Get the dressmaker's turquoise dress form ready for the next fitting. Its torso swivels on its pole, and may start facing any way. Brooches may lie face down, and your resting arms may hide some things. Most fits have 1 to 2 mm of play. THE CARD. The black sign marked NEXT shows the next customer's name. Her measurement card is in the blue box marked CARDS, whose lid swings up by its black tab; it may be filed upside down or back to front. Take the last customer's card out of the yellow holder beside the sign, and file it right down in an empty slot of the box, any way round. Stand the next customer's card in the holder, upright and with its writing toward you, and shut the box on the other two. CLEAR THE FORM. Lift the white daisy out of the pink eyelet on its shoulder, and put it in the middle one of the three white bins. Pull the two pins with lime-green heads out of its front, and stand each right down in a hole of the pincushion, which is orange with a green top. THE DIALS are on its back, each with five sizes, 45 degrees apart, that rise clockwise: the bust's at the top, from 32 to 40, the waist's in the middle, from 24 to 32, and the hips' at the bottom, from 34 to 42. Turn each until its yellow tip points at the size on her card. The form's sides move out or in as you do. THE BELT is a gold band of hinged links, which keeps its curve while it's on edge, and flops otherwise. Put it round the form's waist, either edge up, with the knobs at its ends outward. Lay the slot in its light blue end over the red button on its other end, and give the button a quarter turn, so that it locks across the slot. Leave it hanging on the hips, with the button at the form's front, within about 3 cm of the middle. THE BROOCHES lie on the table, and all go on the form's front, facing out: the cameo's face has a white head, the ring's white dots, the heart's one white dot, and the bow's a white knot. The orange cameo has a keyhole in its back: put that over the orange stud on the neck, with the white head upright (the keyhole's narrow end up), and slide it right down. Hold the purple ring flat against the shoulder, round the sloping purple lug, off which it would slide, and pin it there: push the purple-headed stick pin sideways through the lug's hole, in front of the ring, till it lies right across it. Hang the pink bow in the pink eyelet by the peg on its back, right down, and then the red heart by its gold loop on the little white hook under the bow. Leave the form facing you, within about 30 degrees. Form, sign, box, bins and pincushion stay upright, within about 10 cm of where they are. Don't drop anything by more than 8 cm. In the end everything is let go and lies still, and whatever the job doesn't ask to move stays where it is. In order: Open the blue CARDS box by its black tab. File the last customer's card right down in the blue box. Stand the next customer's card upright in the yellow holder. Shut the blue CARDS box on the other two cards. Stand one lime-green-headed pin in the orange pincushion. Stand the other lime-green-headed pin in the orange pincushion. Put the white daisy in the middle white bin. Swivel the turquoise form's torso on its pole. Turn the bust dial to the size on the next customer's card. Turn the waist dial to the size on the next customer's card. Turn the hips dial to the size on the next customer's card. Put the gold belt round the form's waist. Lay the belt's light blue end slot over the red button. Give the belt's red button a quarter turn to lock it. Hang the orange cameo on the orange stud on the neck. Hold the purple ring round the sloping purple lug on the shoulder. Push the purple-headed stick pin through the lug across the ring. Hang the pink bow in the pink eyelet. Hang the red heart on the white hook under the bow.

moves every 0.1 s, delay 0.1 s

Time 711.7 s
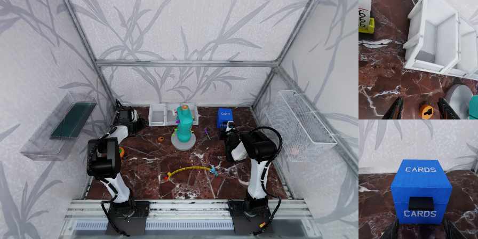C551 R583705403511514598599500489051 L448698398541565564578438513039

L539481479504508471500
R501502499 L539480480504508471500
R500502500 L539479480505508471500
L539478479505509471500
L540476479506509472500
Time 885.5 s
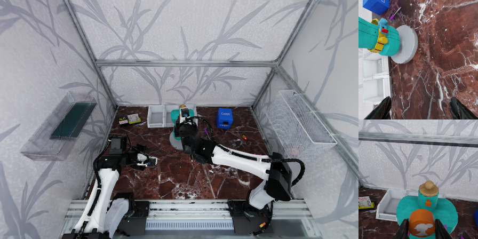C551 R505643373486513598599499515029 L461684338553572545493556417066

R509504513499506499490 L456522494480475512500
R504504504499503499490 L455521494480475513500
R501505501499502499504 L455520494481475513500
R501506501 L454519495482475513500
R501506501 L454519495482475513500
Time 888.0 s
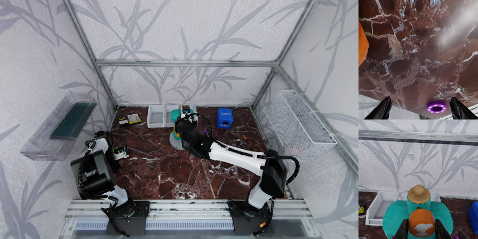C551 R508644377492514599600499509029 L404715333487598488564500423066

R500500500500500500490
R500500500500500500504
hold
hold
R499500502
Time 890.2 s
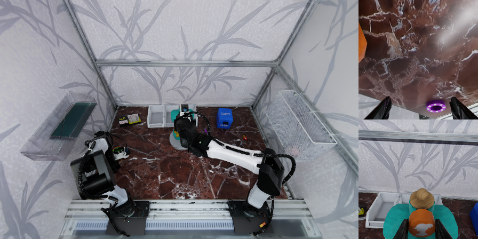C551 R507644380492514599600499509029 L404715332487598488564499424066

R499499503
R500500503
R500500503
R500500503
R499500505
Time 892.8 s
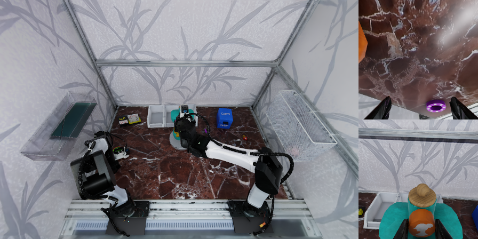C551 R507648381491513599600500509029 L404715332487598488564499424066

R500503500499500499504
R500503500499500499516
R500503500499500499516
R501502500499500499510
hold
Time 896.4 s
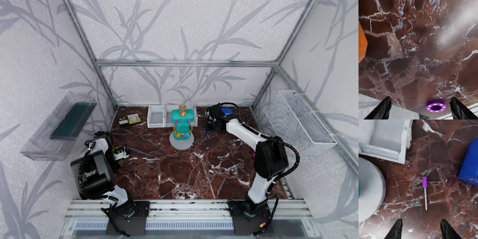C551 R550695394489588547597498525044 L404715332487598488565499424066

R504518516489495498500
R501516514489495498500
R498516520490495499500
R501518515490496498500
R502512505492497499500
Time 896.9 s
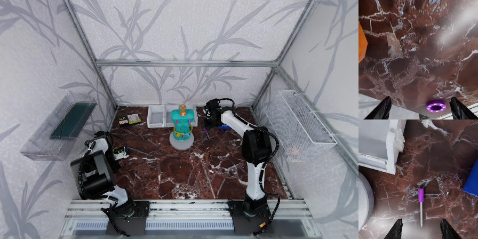C551 R551704403490593535596499529044 L404715332487598488565499424066

R501509501495497499500
R500507500497497500500
R499507503
R499508504
R499507505
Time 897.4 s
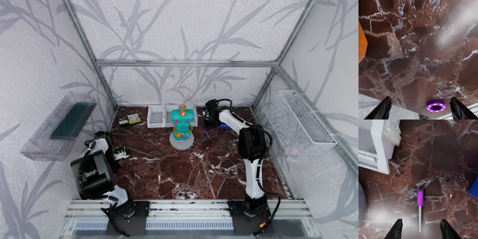C551 R552709403491595529595500530044 L404715332487598488565499424066

R499506506
R499507506
R500509505
R500508504
R500507502
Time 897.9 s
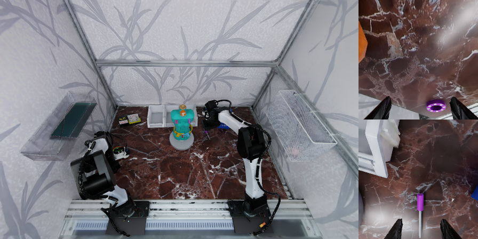C551 R551711404491595530595500530044 L404715332487598488565499424066

R500505501
R500504501
R500504501
R501504500
R501503500
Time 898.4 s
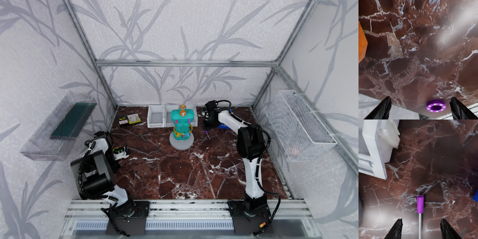C551 R551712404490595530595500531044 L404715332487598488565499424066

hold
hold
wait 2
L498503486498500502500
L497506471497500504500
L498507468496500504500
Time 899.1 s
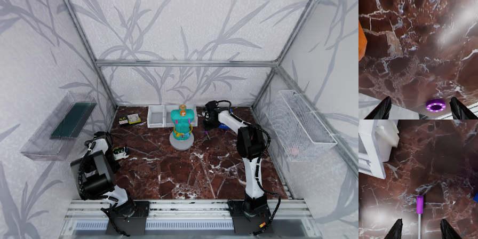C551 R551712404490595530595500531044 L404715329486598487566500424066

L497505468495501505500
L495503473495501505500
L495503473495501505500
L496503476495501505500
L494502481495502504500
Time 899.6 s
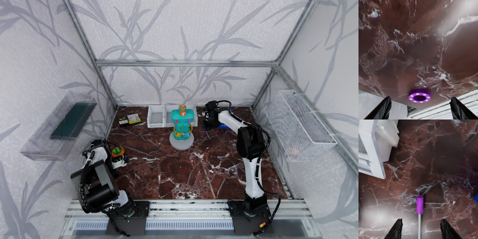C551 R551712404490595530595500531044 L402715318480596483567501426066

L493501485496502503500
L492500488496502502500
L493500490496502502500
L494501491496502502500
L494501490496502502500
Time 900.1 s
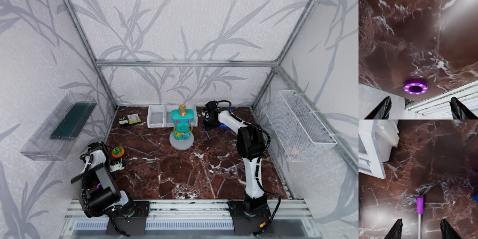C551 R551712404490595530595500531044 L399714314476595480567501425066

L494500490497501502500
L496501492497501501500
L499502495498502500500
L501503496498502500500
L501503497
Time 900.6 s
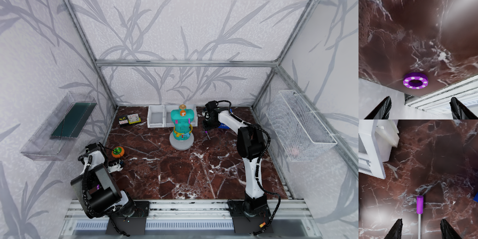C551 R551712404490595530595500531044 L398714313475594479566501425066

L501503497
L502503497
L501503497
L501502498
hold
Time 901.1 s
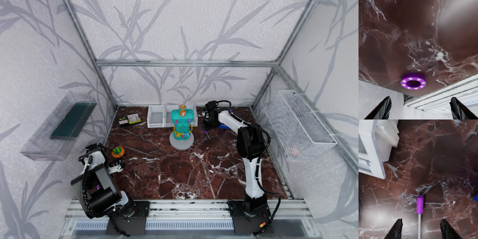C551 R551712404490595530595500531044 L398714312475594477566500425066

hold
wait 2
R499508501499501500491 L493504499500506500500
R499516502499501500491 L487507498500512500500
R499521504500501500495 L483511497500515500500
R499520504 L482511499501516500500
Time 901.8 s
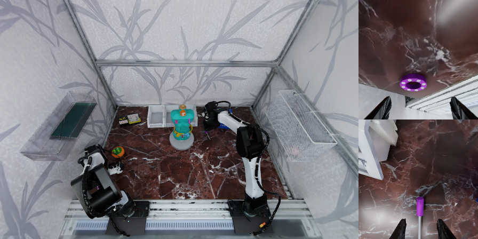C551 R551716405490595529595500531035 L396717310474594478561498420066

R499514503 L486508502501513501500
R499510504 L490508504501510501500
R499509504 L494509505501506500500
R500511502 L495511503501503500500
R500509500 L497509502
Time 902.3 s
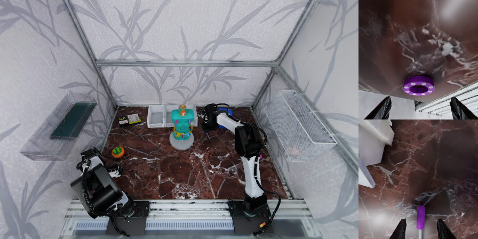C551 R551720406490595530595500531035 L392720310470594482551500414066

R500509500 L498510501
R500509501 L498510501
R500510501 L499512500
R500510500 L499511499
R500508500 L499508500
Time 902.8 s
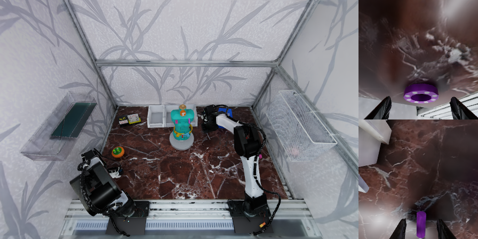C551 R551723406490595529595500532035 L392723310470594483550500413066

R500505500 L499505500
R500503500 L500504500
R501502499 L500504499
R501502499 L501504499
R501502499 L501504499
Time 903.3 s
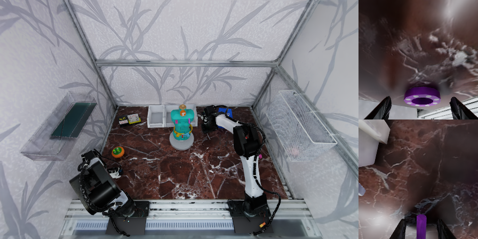C551 R551724406490595530595500532035 L391723310470594483550500414066

R501502499 L501502500
hold
hold
hold
R500501499499501500471 L501500500500500500467
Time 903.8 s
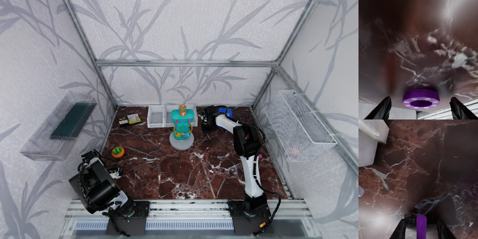C551 R551724406490595530595500531035 L391724310470594482551500414066

R501501499499501500471 L501500501500500500467
R501501499499501500488 L501500500500500500483
R501501498 L501500500500500500492
L501500500500500500492
L500500500500500500492
R501490497 L506492502
R501479496 L511483503
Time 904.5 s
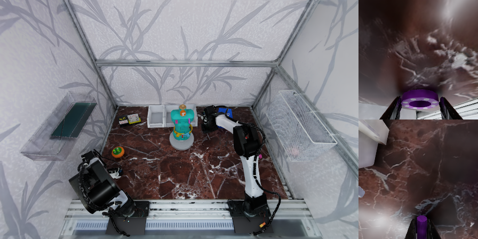C551 R551724406489595530595501530010 L391724310471594482551499414042

R502468494 L515475503
R502457495 L515468503
R500457499 L509475501
R498458505506500501500 L505484499
R498463507507500502500 L503492497
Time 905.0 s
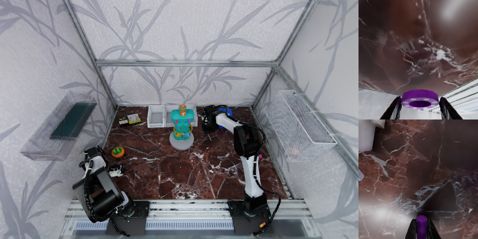C551 R552722402492597523596501530010 L396717311470594483549500413042

R497467508507499502500 L501493500
R497469508507499502500 L499493502
R497469509507499502500 L498493503
R497471509507499502500 L498494503
R497479508505499501500 L498496502
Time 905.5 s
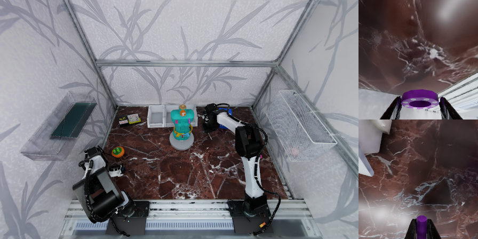C551 R552716404491596527596501530010 L397716311471594482551499414042

R498492503 L499498501
R500503500
R502507497
R501507498
R501507498
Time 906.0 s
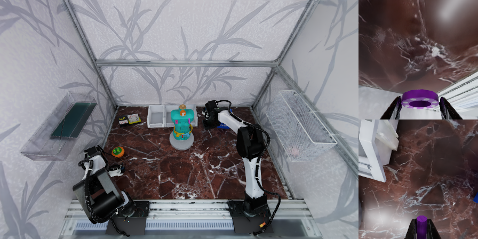C551 R551712405490595530595501530010 L396716311471594482551499414042

R501506498
R501506498
R500506498
R500506498
R501506498
R501506499
R501506499
R500505499
R500505499
R500505499
R500504500
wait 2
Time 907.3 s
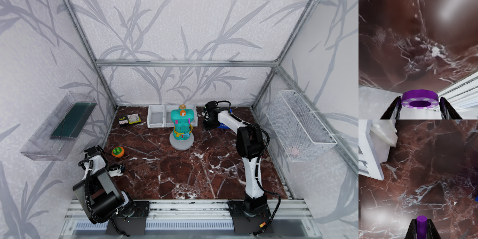C551 R551714404490595529595501530010 L396716311471594482551499414042

hold
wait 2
R505499490501513501500
R511500478501525501500
R518497472501536501500
R517481479506541502490
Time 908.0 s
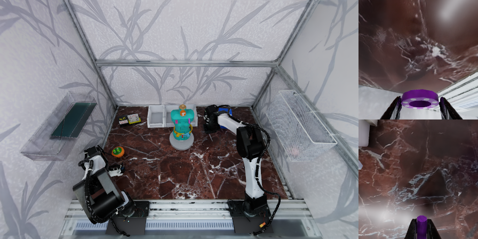C551 R556722396498598522599499514010 L396716311471594482551500414042

R516471491510544502490
R519473493511546502491
R522479494509547501491
R526484492506548500491
R526484492506548500491
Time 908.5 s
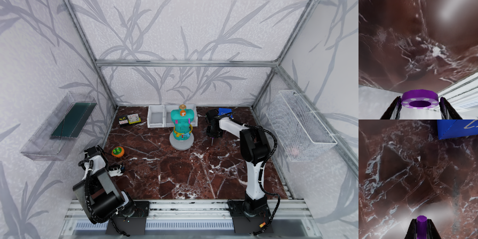C551 R563719391512596525593498464010 L396716311471594482551500414042

R527484491505548500491
R526485492504548500491
R527485493504548499491
R528488494503548499491
R529494490501548498491
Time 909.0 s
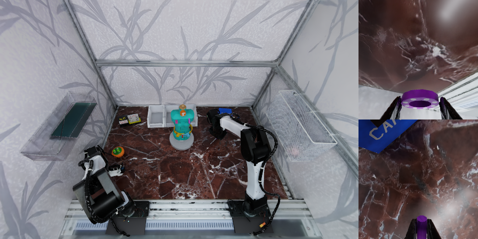C551 R570716390523595520561502421010 L396716311471594482551500414042

R530498486499547498491
R529498484499547497491
R527501484499544497491
R526504483499541497491
R520510486499529497491
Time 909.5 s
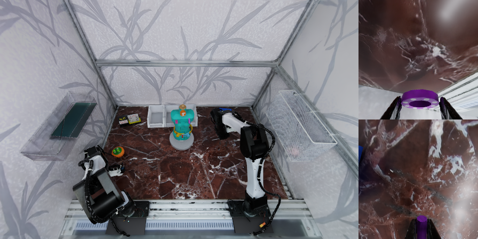C551 R579718386530595504512501401010 L396716311471594482551500414042

R515513489499518497491
R508513492499510497491
R506514493498505497491
R505509496499504498491
R505503496499503498491
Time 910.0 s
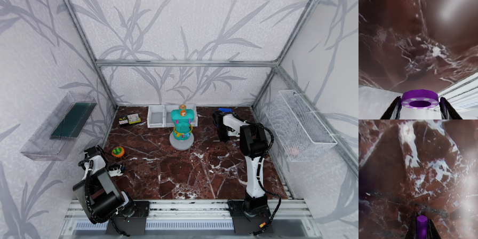C551 R581724385531595500499500400010 L396716311471594482551500414042

R505499496499503498491
R505499495499502498491
R505498495499502498491
R505498495499502498491
R505498496499502498491
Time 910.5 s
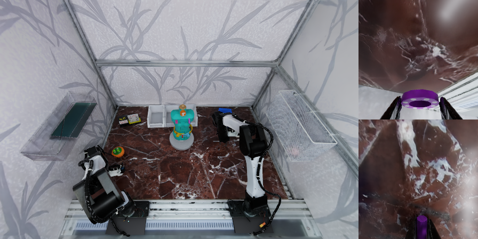C551 R581724385531595500498501400010 L396716311471594482551500414042

R505498496499502498491
R505498496499502498526
R505498496498501498526
R504498496499501498519
R503498497
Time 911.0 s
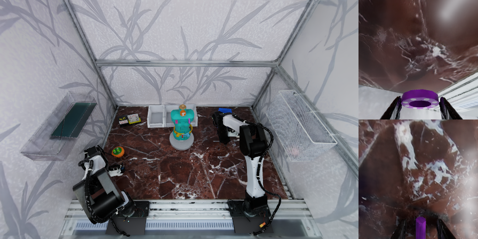C551 R582724384532595499496500400034 L396716311471594482551500414042

R501498498
R500498499
R496483499
R493469500500499500500
R493464502503488500500
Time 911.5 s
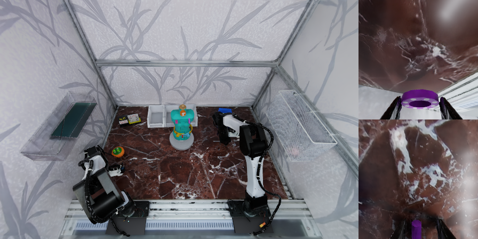C551 R583723382533594496495497400034 L396716311471594482551500414042

R494464505507478501500
R496472504509469501500
R498480509511464501500
R497487516513461501500
R496490520514459501500
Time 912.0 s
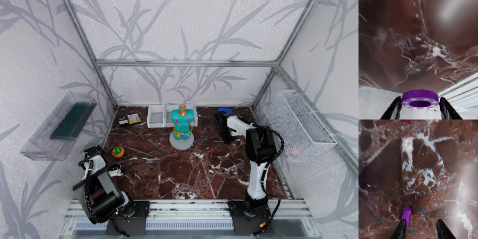C551 R584716379532594509525501403034 L396716311471594482551500414042

R494489524516458501500
R493486526517458502500
R492484527517458503500
R490484528518457504500
R488483527518456504500
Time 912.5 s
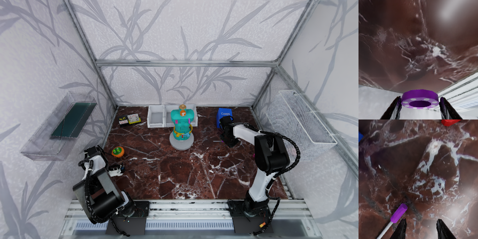C551 R586717378522593528565507425034 L396716311471594482551500414042

R487483526518455504500
R486481526518455504500
R485480526519454504500
R485479525519454504500
R484478523519454504500
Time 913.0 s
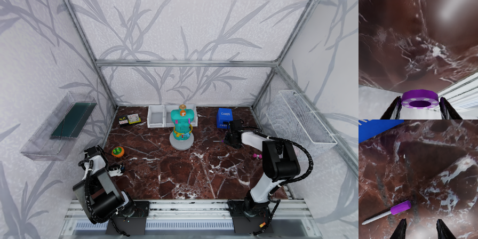C551 R586718379501591541591515463034 L396716311471594482551500414042

R484477522520453504500
R483477521520453504500
R483477519521453504500
R483478517521452504500
R483480515520452504500
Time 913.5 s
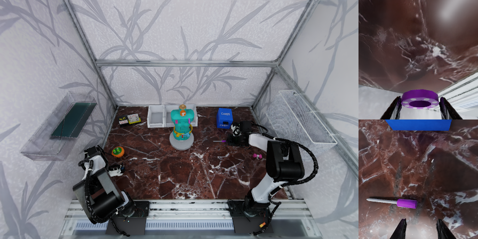C551 R586717380477586545597521510034 L396716311471594482551500414042

R483482514519452504500
R484483514518452504500
R484483511518453504500
R485484508518453504500
R485486504517453505500
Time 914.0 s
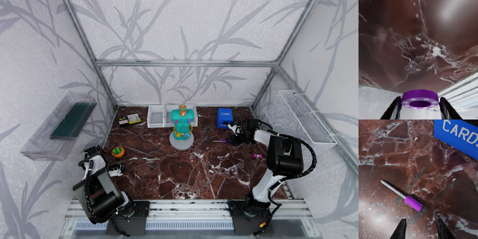C551 R586715383454581538580519557034 L396715311471594482551500414042

R485487503516454506500
R486488501515454506500
R486488498515455507500
R487488496514455507500
R487488494513456508500
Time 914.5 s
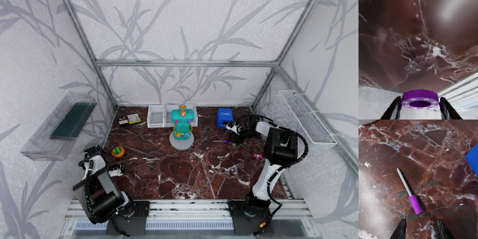C551 R586715384439577519541510591034 L396715311471594482551500414042

R487488493512457508500
R487489492509469509500
R487490492506480509500
R487490493504489509500
R489490499504494508500
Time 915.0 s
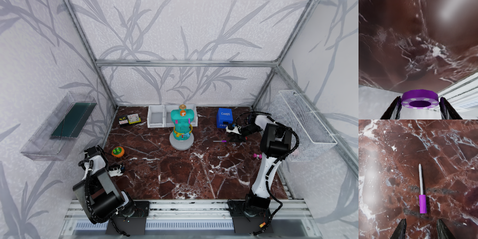C551 R585714382435576501507505600034 L396715311471594482551500414042

R490491504504497508500
R490492505504498508500
R492493506503499507500
R494495504502500505500
R496497502501501503500
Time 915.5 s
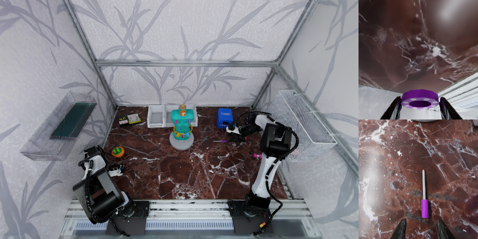C551 R584712382431572501504502600034 L396715311471594482551500414042

R498498501
hold
hold
hold
hold
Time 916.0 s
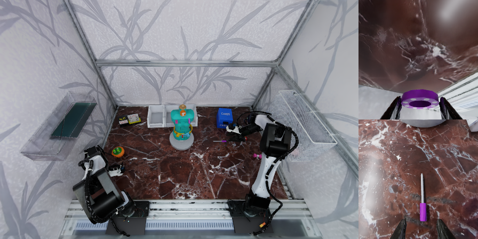C551 R583712383429571502504501600034 L396715311471594482551500414042

R497509502500499500500
R494516504
R493520505
R492522503
R493520502
R495517502
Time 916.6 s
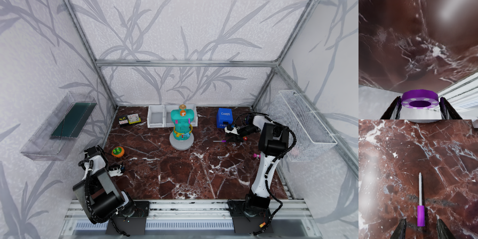C551 R582716384430571501503501600034 L396715311471594482551500414042

R496514502
R496513501
R495513500
R495514499
R495514499
